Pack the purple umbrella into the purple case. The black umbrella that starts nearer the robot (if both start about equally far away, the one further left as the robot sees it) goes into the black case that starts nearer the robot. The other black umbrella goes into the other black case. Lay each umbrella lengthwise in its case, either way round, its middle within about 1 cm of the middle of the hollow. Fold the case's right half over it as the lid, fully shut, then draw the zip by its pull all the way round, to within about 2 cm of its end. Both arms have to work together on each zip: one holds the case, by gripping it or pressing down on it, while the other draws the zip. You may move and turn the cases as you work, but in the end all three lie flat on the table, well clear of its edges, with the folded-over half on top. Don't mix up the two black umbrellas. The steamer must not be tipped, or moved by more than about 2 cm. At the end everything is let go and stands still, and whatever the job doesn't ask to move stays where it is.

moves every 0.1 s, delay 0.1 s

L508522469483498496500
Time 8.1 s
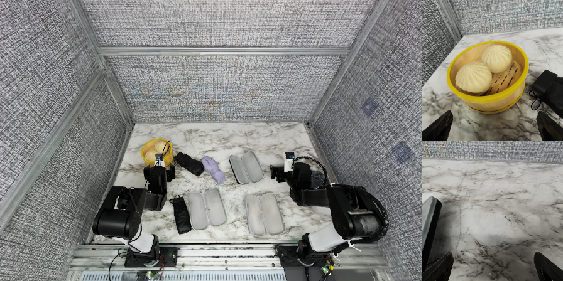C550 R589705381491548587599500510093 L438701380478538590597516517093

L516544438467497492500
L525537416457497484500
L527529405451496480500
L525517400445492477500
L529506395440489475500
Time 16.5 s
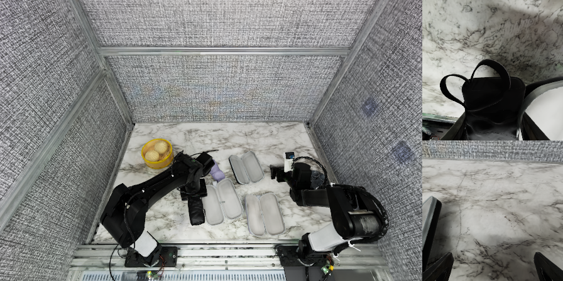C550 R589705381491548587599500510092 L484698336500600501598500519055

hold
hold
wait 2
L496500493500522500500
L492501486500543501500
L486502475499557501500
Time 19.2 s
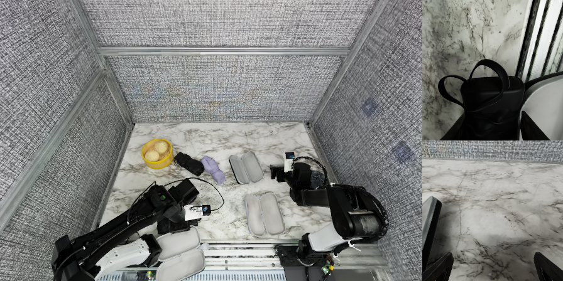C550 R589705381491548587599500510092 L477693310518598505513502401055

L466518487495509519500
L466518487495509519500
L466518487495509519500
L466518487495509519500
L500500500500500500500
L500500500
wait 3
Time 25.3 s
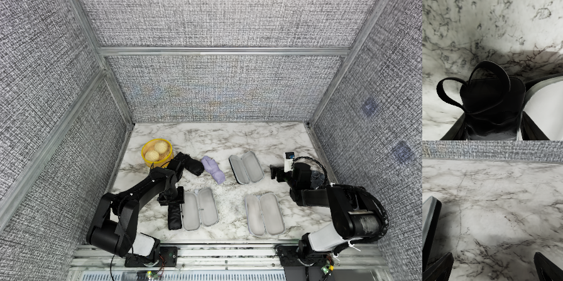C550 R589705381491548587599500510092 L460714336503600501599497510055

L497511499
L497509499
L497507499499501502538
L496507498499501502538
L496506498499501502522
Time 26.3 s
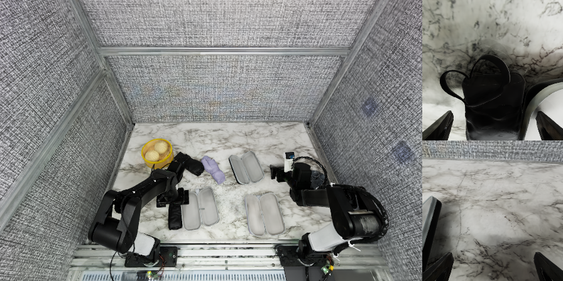C550 R589705381491548587599500510092 L460717336503600501599497510092

L497484482497500502500
L498480482
L501479487500500501500
L503480491501500500500
L503484496
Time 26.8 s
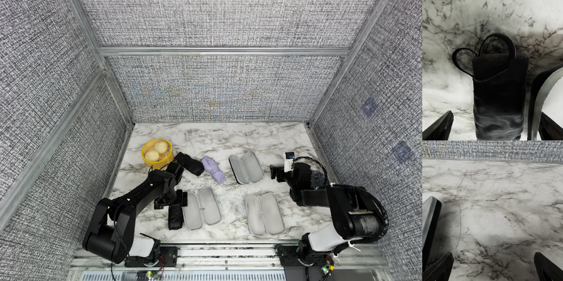C550 R589705381491548587599500510092 L459712331501600500600499509092

L503487499
L503490501
L503491501
L503491502
L503491502
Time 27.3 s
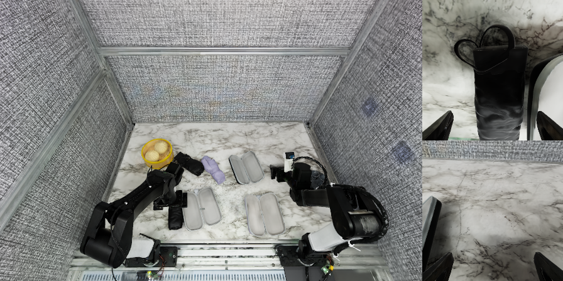C550 R589705381491548587599500510092 L459711331501600499600499509092

L503492502
L501495501
hold
hold
hold
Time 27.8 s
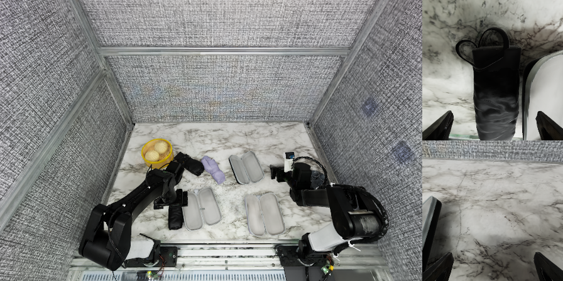C550 R589705381491548587599500510092 L460709331501600500600499510092

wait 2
L512500501501494500500
L524500501501487499500
L533500501501487499500
L535501501500487499500
L535503501500490500500
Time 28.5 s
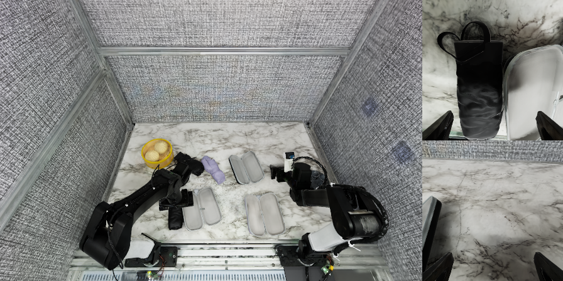C550 R589705381491548587599500510092 L468708330501600501599498516092

L535503501500493500500
L530503502500495499500
L525503503500496499500
L521503503500496500500
L520503503500497500500
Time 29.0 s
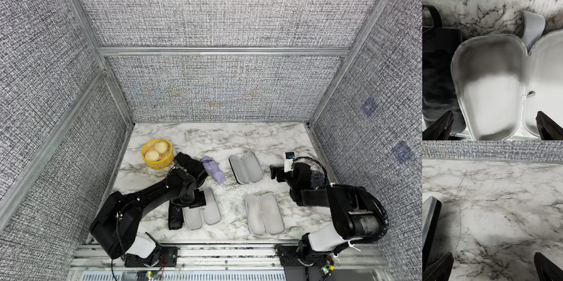C550 R589705381491548587599500510092 L480708330501600501598498520092

L519504502
L518504502
L518504502
L519504503
L518504503500500500500
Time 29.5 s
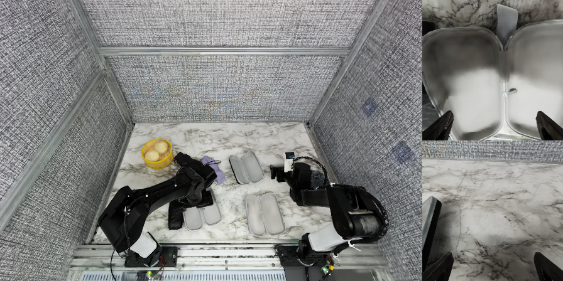C550 R589705381491548587599500510092 L488708330501600501598498521092

L517504503
L509504500498502501500
L501505497497503503500
L489499495497503503500
L480493494497503503500
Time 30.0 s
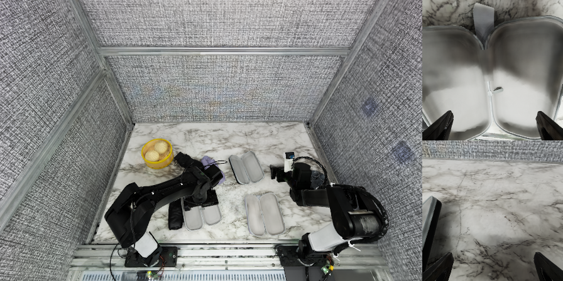C550 R589705381491548587599500510092 L490707330501600501598499519092

L472487493496505503500
L466483492496507503500
L460481493498510502500
L457480494499513501500
L448487492499511500500
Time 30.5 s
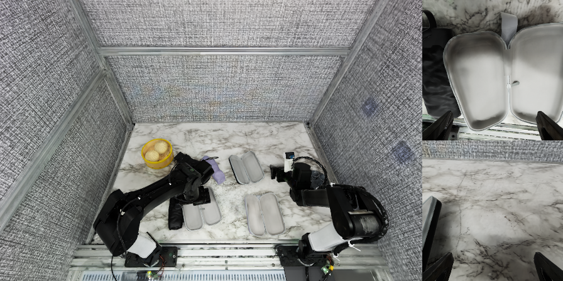C550 R589705381491548587599500510092 L480699331502600502599498515092

L442496488498509501500
L449505486497506503500
L463507487496504502500
L480507491497505502500
L490507493497504501500
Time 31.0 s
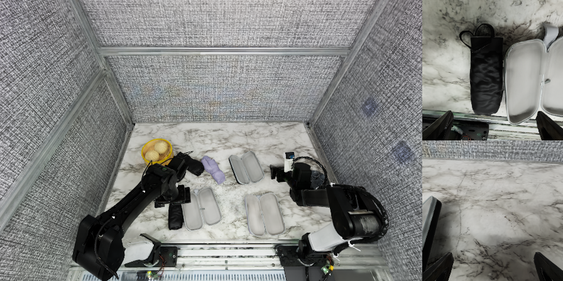C550 R589705381491548587599500510092 L462696329502600504599497515092

L496507494497504501500
L497507495497503501500
L497507495497502501500
L497506495497502501500
L497506496
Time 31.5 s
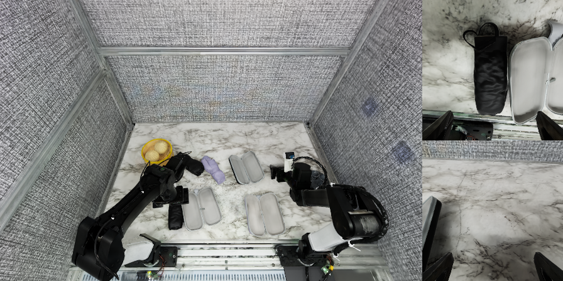C550 R589705381491548587599500510092 L462697328502600502599498512092

L498504497
L499503498
hold
hold
hold
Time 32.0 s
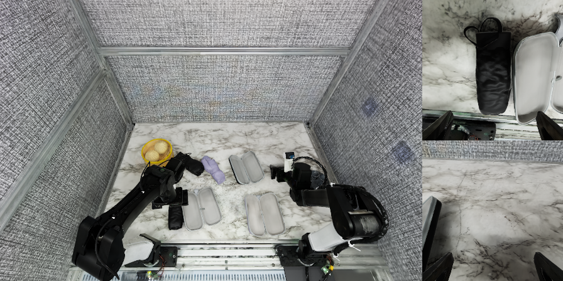C550 R589705381491548587599500510092 L461698328501600501599499511092

hold
hold
L509501504501495499495
L518503508502491498495
L526504510502490498490
L531503512503490498490
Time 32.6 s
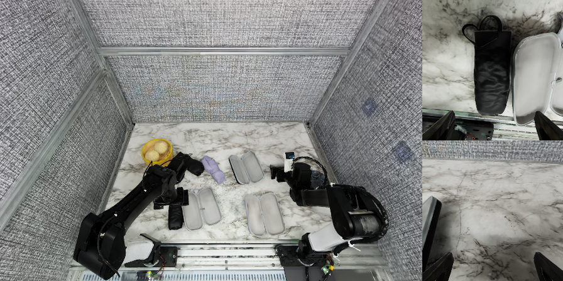C550 R589705381491548587599500510092 L464700328500600499599500515085

L533501513504490497490
L535499515505490497490
L537498519506492496490
L539498521506493495490
L535504522507495494490
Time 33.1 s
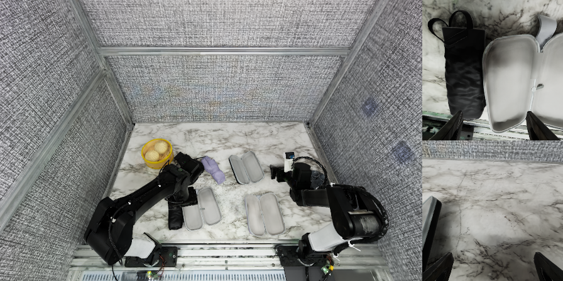C550 R589705381491548587599500510092 L475703330500600499598500521066

L532510520507497494490
L521520513505497495490
L513528507503498497490
L506529502501497498490
L506526502501498499490
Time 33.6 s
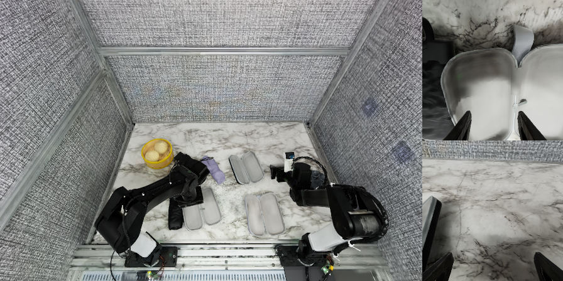C550 R589705381491548587599500510092 L479712332501600501597499522047

L507520502501497499490
L506518500501497499490
L511511500501497499490
L516506501501498499490
L521502502501498499490
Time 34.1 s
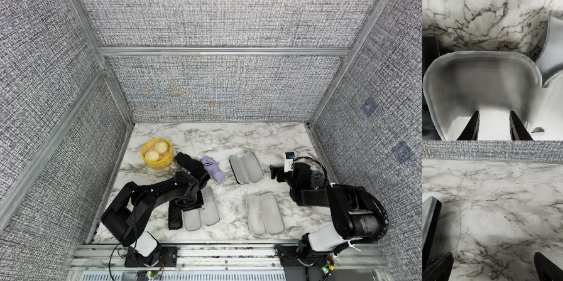C550 R589705381491548587599500510092 L481718331500600499597500524029

L524499505501498499490
L525499506501498498490
L525498506501498498490
L524499504501498498491
L525499504502498498493
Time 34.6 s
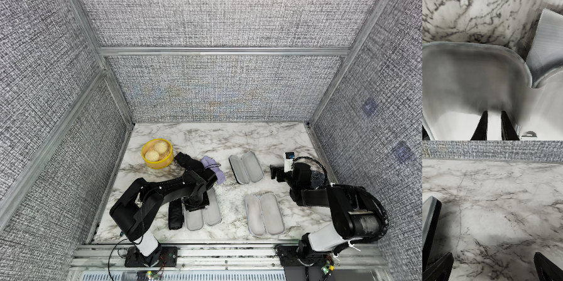C550 R589705381491548587599500510092 L487719332500600499597501524010

L525499504502499498495
L524499504501500498495
L516499501500500499500
L507499497498501501500
L496492494
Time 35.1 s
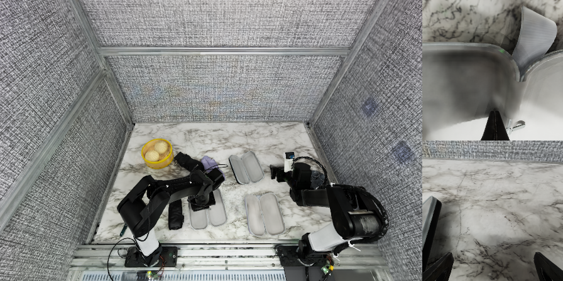C550 R589705381491548587599500510092 L492718332500600500597500522000

L489484492497500502500
L486473492497501502509
L485463493498503502509
L485456499501505499525
L485453504503508496519
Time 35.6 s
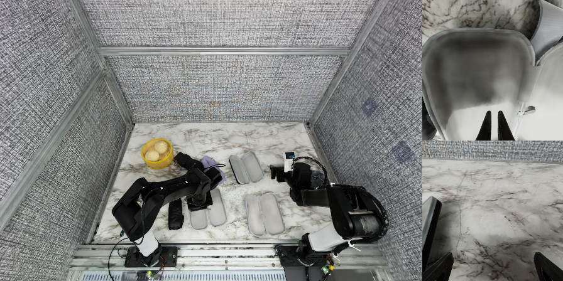C550 R589705381491548587599500510092 L487710330498600498598502520021

L472463500502509497532
L462473494501510499522
L454482489500510500533
L451488485498511501522
L454490488499508501530
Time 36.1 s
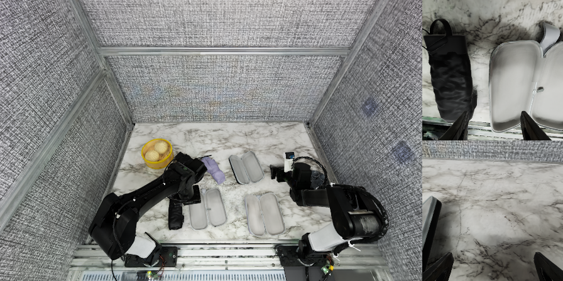C550 R589705381491548587599500510092 L473701330501600500599499515068

L460490492500505500519
L471492494501503500516
L480493496501502500506
L491496496
L496497497
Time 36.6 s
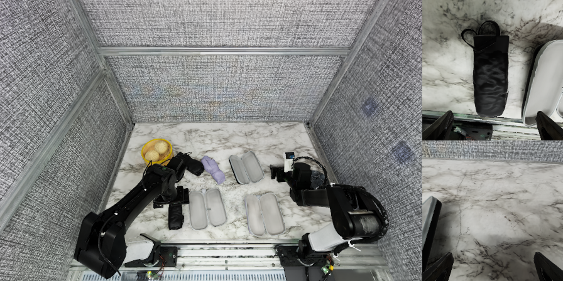C550 R589705381491548587599500510092 L461699329501600500599499513092

L499498498
L499497499
L499497499
L499497499
L499497499
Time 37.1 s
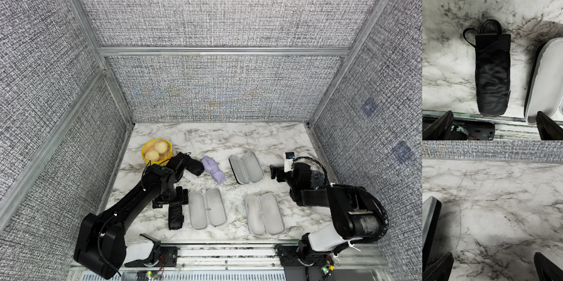C550 R589705381491548587599500510092 L461698328501600500599499512092

hold
hold
hold
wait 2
L502511508504500499495
L505523515507499497495
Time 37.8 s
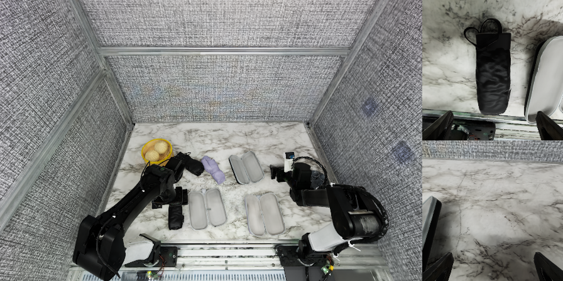C550 R589705381491548587599500510092 L461698328501600501599499512090

L504533515507499497490
L504535515506499498490
L504533512504499498490
L503533509503500499495
L501529504501500500500
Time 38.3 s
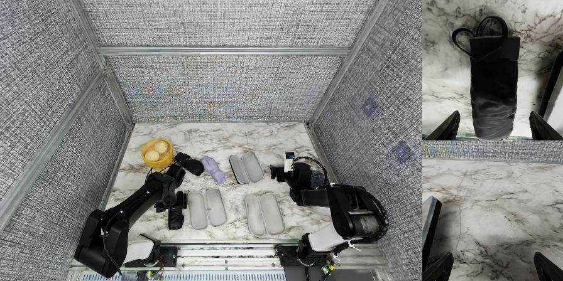C550 R589705381491548587599500510092 L460713328502600502599498513075

L500525500499500500500
L501516503
L502509504
L502504506502500499495
L502503505501500499495
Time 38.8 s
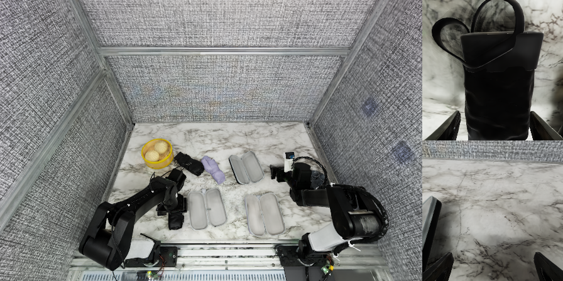C550 R589705381491548587599500510092 L460717327501600501599499512072

L501504503501500500490
L501503503501500500490
L501503502500500500490
L501502501500500500490
L500501500500500500490
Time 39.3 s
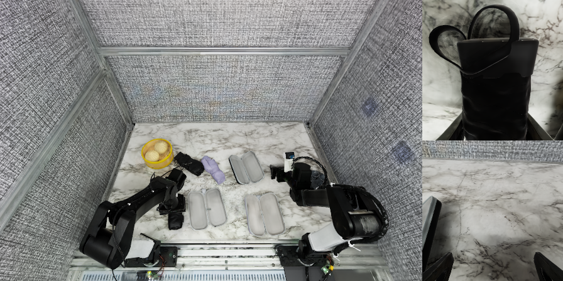C550 R589705381491548587599500510092 L461718328501600501599498512056

L500501500500500500490
L500501500500500500490
L500500500500500500490
L500500500500500500490
L500500500500500500495
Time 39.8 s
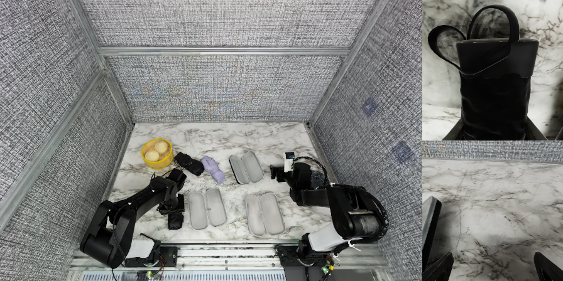C550 R589705381491548587599500510092 L461718328501600501599499512052

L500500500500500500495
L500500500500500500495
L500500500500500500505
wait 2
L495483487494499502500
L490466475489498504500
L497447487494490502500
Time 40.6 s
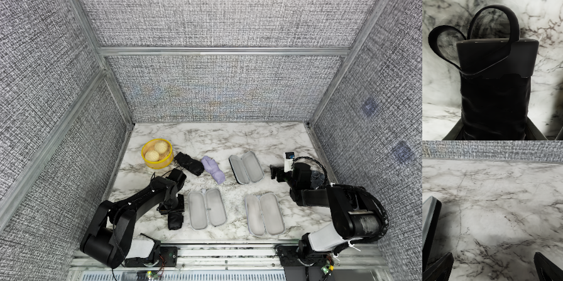C550 R589705381491548587599500510092 L459714326499600496599501513052

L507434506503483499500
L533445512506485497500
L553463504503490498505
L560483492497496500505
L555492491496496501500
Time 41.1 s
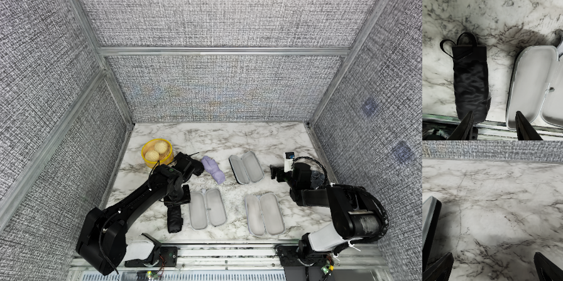C550 R589705381491548587599500510092 L474699329502600503598497518044

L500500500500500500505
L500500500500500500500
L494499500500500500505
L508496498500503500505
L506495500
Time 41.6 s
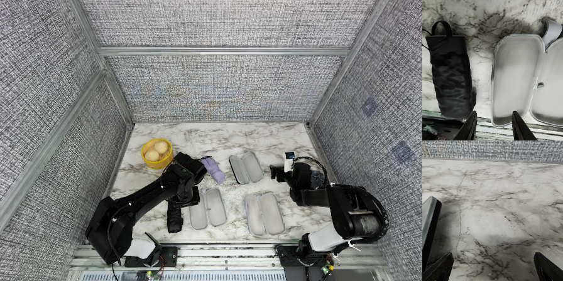C550 R589705381491548587599500510092 L478700328501600501598499517036

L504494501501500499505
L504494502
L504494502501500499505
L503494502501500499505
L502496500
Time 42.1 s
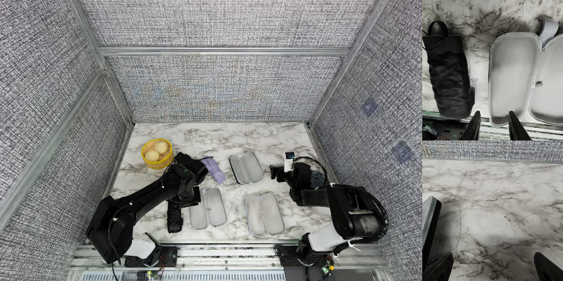C550 R589705381491548587599500510092 L479699329502600502598498517028

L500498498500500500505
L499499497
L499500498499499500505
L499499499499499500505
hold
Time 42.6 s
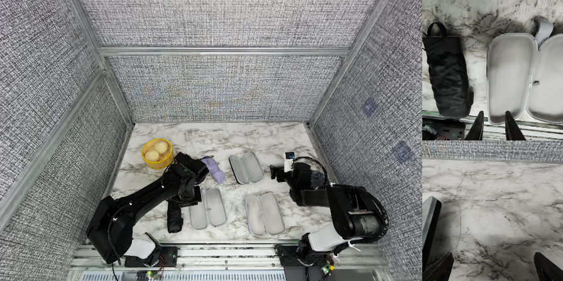C550 R589705381491548587599500510092 L479699329501600502599498517021

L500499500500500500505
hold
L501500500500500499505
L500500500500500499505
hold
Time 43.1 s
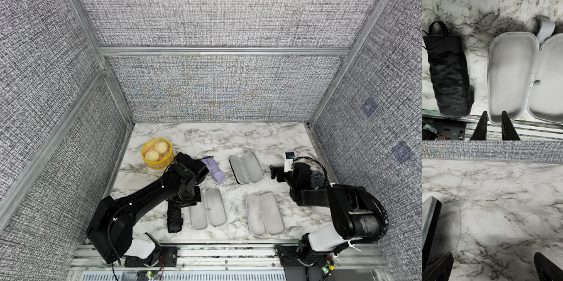C550 R589705381491548587599500510092 L479699329501600501599498517013

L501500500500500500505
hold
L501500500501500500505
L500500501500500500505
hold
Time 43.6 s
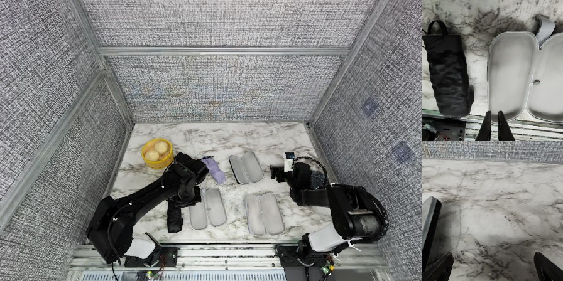C550 R589705381491548587599500510092 L479699329501600501598498517005

L500500501501500500505
hold
L500500501500500500505
L500500501500500500505
hold
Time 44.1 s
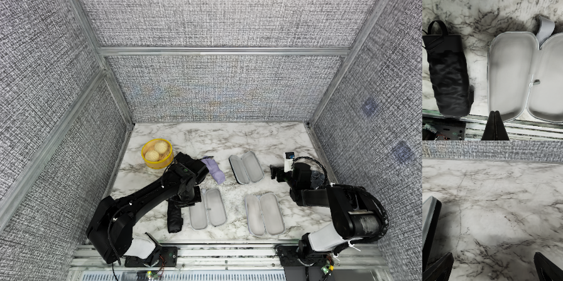C550 R589705381491548587599500510092 L479699329501600501598498517000

hold
L494500498500502500514
L488499496499505501514
L479499494499505501531
L471501491498505502522
L466504487497504503534
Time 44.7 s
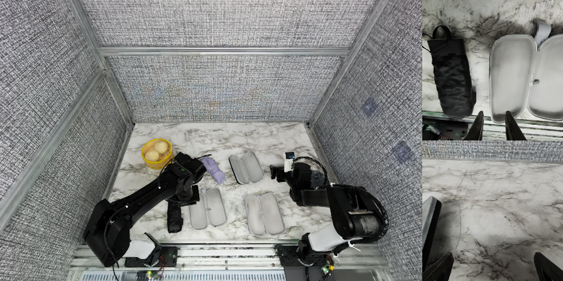C550 R589705381491548587599500510092 L475697329503600504599496516034

L466505486496505503523
L468505487496504503533
L469505488497503503522
L474505488497502502523
L477505489497501502512
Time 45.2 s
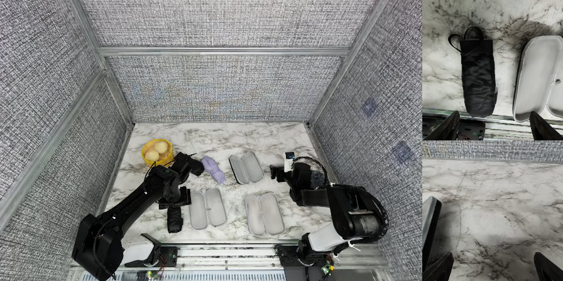C550 R589705381491548587599500510092 L464697327503600504599497516086

L484505491497501502509
L489506492496502502500
L493506492496502502500
L494506492497502502500
L495506492497501502500
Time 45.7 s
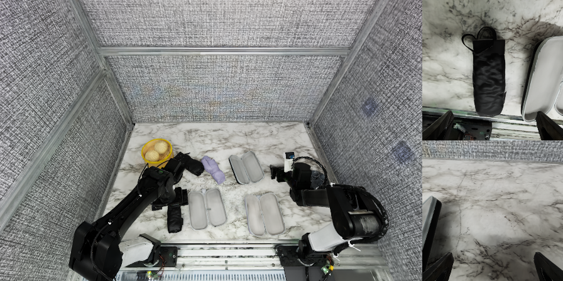C550 R589705381491548587599500510092 L461697327502600504599497516091

L495506493497501502500
L495505494497501501500
L497503497
L498502498
hold
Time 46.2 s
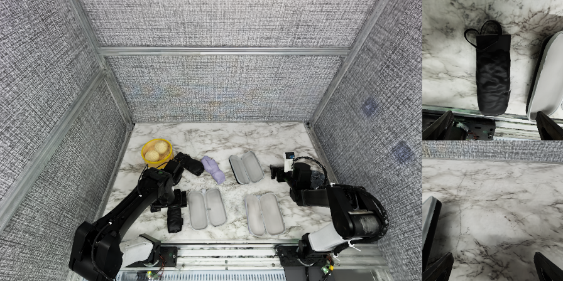C550 R589705381491548587599500510092 L460698325501600501599499515091

hold
hold
L503512507503499499495
L506523514507498498495
L507532514507498498490
L507533515507499498490
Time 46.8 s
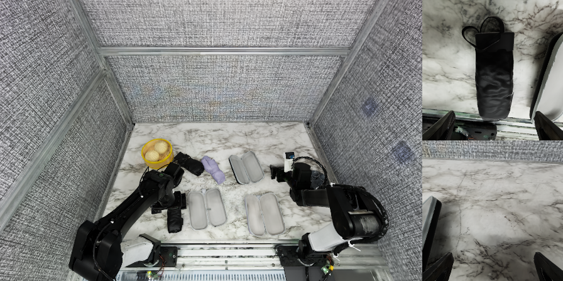C550 R589705381491548587599500510092 L460704324501600501599499515084

L506531513505498498490
L505531511504498499495
L503526506502498499500
L501523502500498500500
L502513504
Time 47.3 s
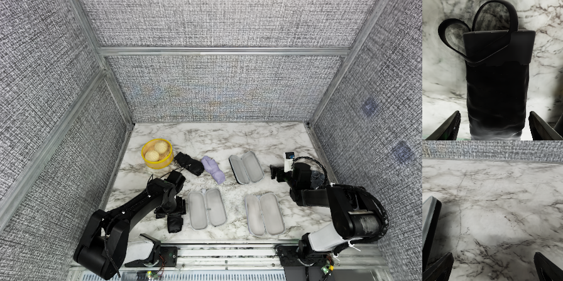C550 R589705381491548587599500510092 L459716323500600499599500515075

L504507506
L504502508503499499495
L504501507503499499495
L503501505502499499490
L503501504502499499490
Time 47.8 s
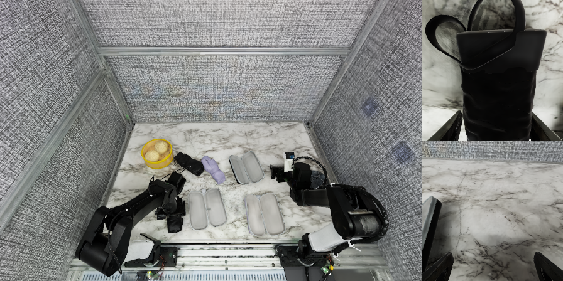C550 R589705381491548587599500510092 L460718324501600500599499515065

L502501503501499500490
L501501502501499500490
L501500501500499500490
L500500501500499500490
L500500501500500500490
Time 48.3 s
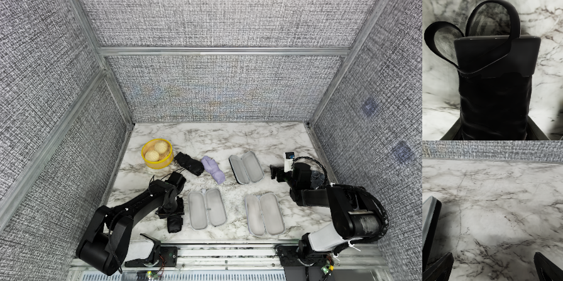C550 R589705381491548587599500510092 L460718325501600500599499517053

L500500501500500500490
L500500501500500500490
L500499501500500500495
L500499501501500500495
L500499500501500500495
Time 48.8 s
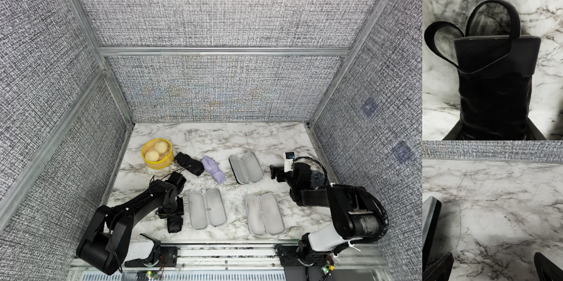C550 R589705381491548587599500510092 L460718325501600500599499517052

L500499500500500500505
L500499500
L500499500
L495481488495499502500
L490464476489498505500
L499445490496492502500
L510435508504486498500
L535449513505491498500
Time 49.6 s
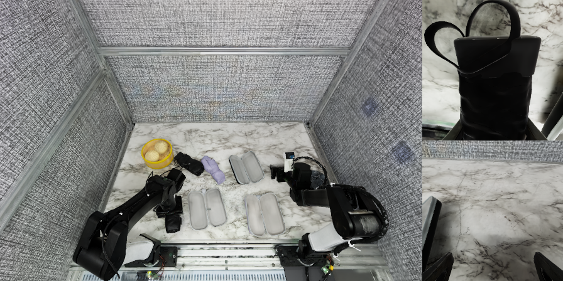C550 R589705381491548587599500510092 L462703326501600502597498523052

L554467509502497499500
L561486502497502501500
L556493501496501501500
L539493503498499500500
L527492503499499499500
